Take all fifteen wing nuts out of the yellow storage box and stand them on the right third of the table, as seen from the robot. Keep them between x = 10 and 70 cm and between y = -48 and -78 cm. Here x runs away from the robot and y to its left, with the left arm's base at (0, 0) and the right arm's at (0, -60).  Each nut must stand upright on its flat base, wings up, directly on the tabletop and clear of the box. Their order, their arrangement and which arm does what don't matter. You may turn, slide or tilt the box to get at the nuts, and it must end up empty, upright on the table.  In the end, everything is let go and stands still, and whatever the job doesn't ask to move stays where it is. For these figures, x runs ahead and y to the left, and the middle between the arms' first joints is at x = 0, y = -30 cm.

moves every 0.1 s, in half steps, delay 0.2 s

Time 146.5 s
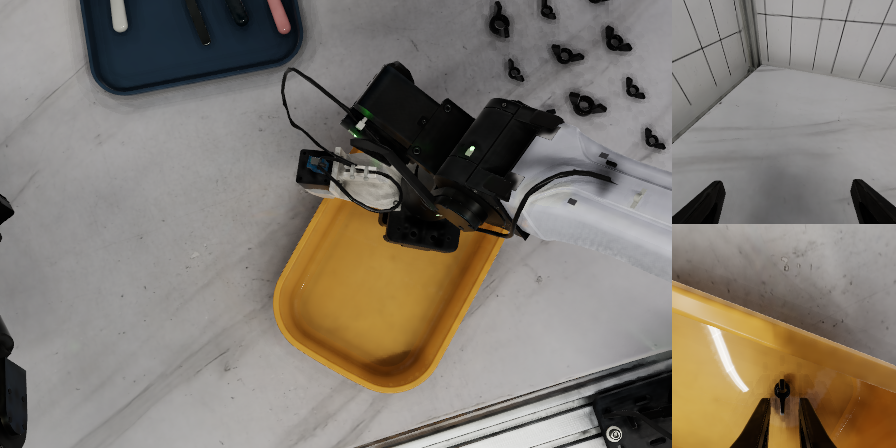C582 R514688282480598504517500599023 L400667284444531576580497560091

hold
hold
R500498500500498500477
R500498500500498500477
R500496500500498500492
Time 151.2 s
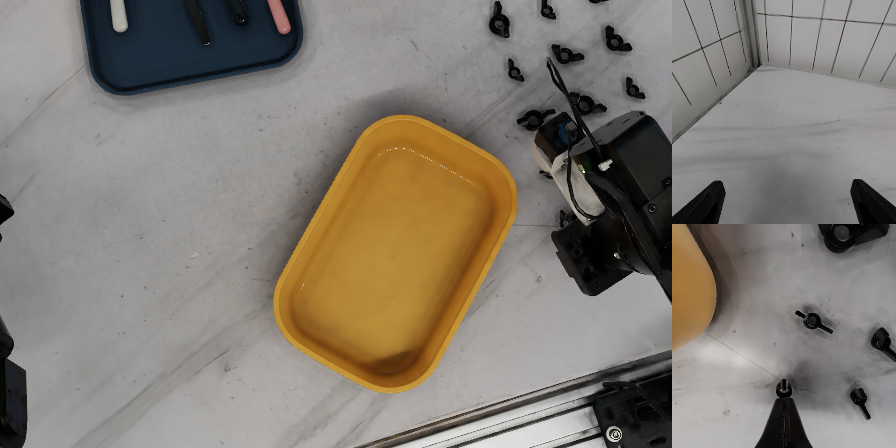C582 R556687275488598518586501551002 L400667284444531576580497560091

R508508502
R504504501
hold
hold
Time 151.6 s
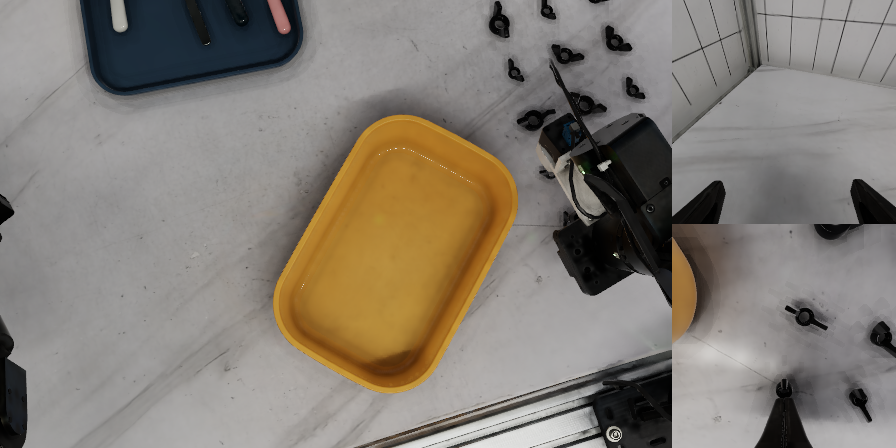C582 R558689275489598518587501549002 L400667284444531576580497560091

hold
R501498498500498500518
R501498498500498500518
R501478498500498500514
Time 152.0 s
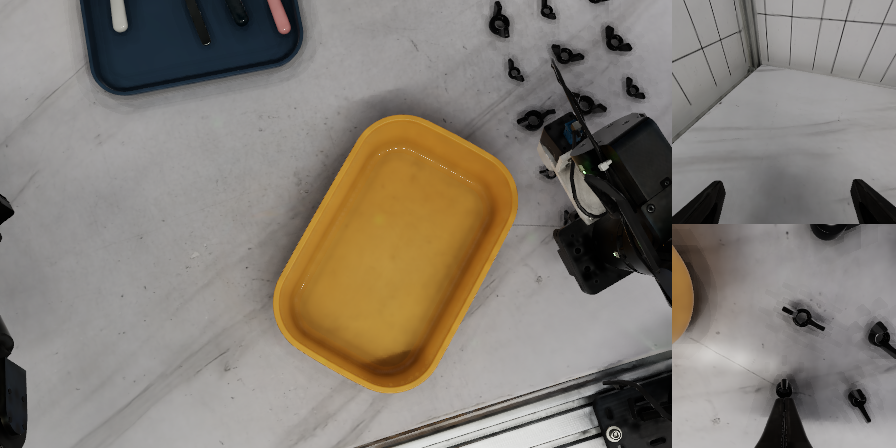C582 R558689275489598518588501548004 L400667284444531576580497560091

R501460498
R501418502502498501500
R501382511506496502500
R512354524511492505540
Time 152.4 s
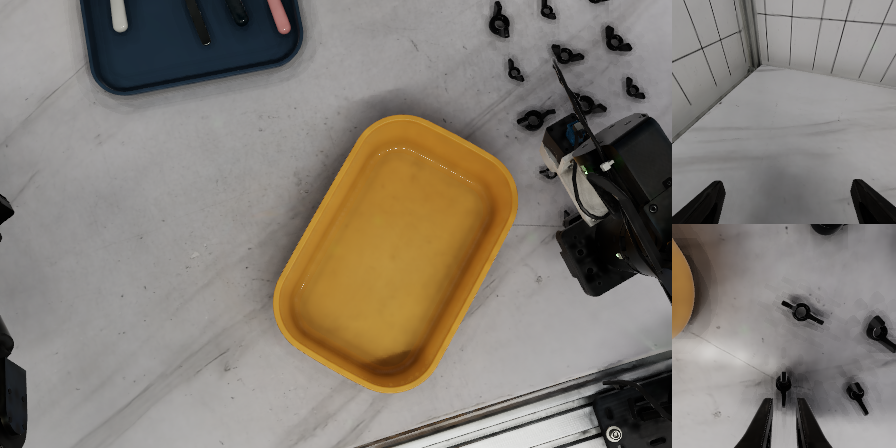C582 R558687274490598518588500548019 L400667284444531576580497560091

R527348529512488503540
R543384546510486503540
R547422560506482502533
R539472553502480501524
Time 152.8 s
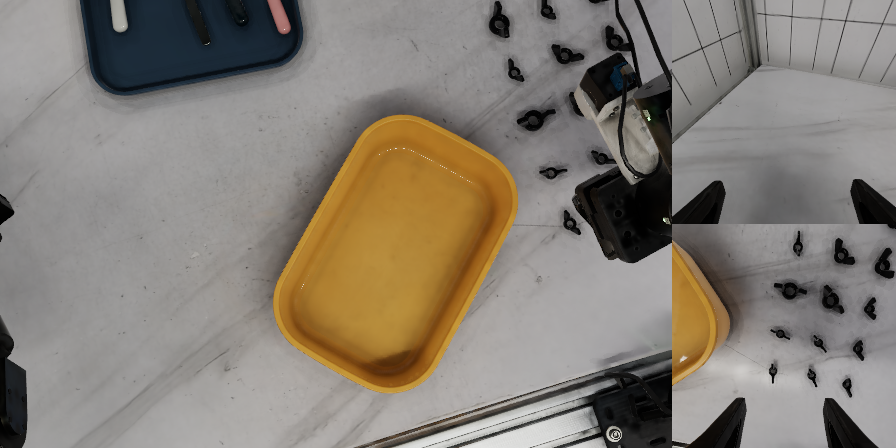C582 R559665283486595528589499546063 L400667284444531576580497560091

R521498544499476502508
R500498523501478504500
R487488517507480506500
R484482512507486506500
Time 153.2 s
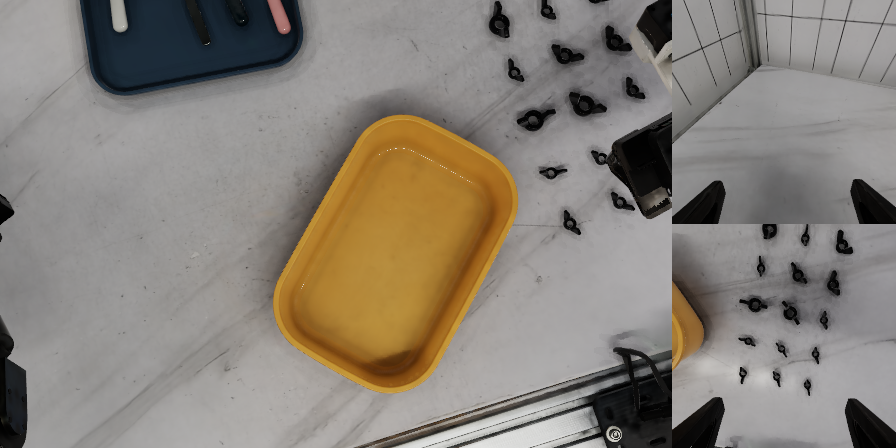C582 R568661291487595527588499548090 L400667284444531576580497560091

R486482511507490506500
R486482511507492506500
R488482511507492506500
R491484510507494504500
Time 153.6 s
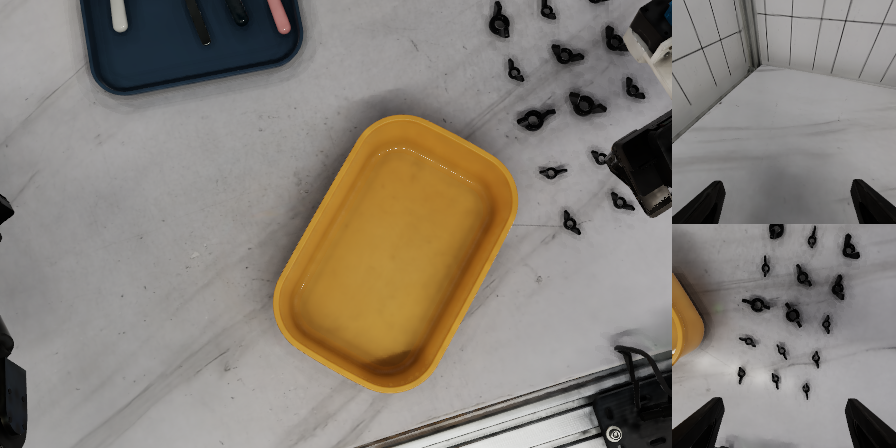C582 R567661292485595526586499552091 L400667284444531576580497560091

R494490507503496503500
R497494503
hold
hold
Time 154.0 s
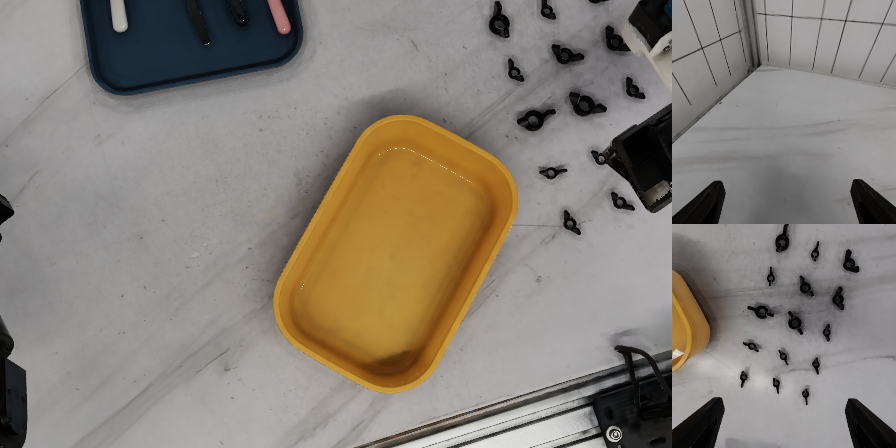C582 R566659293482594528584500554091 L400667284444531576580497560091

R501504498
R501504498
R501502498
R501504498
R501502496
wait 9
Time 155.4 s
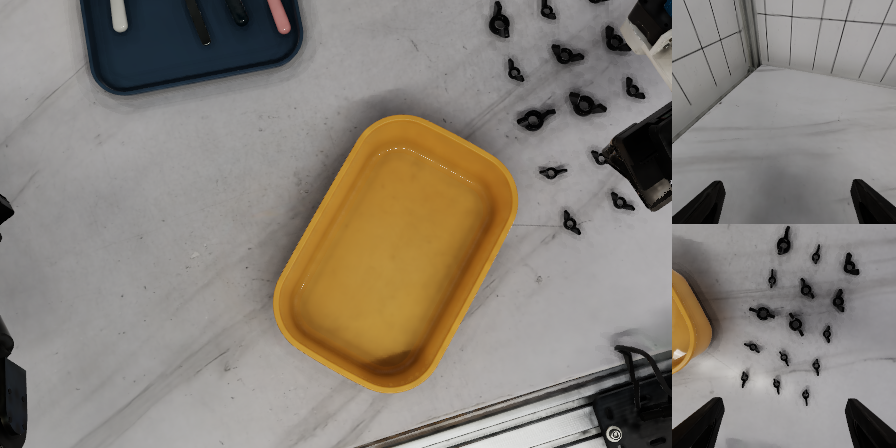C582 R566659293482594528584500554091 L400667284444531576580497560091

hold
hold
hold
hold
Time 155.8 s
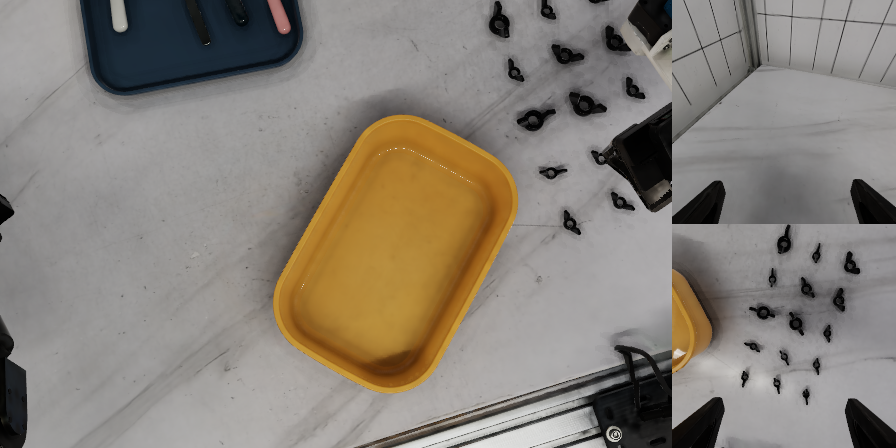C582 R566659293482594528584500554091 L400667284444531576580497560091

done
